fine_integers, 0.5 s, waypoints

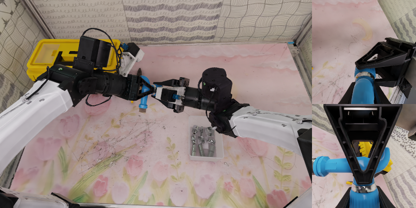R 351 48 193, 33 93 -15, 79 -19 58, 37. L 338 76 219, 29 -72 -64, -53 -67 52, 28. Camera 6 4 703, 50 8 -86, 4 -100 -7
35095,4804,19329,-12710,-17037,-17524,3704,33757,7563,21852,22802,-5335,6333,2833

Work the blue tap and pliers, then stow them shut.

35240,4815,19392,-12757,-16907,-17528,3390,33967,7440,21926,21144,7475,372,0
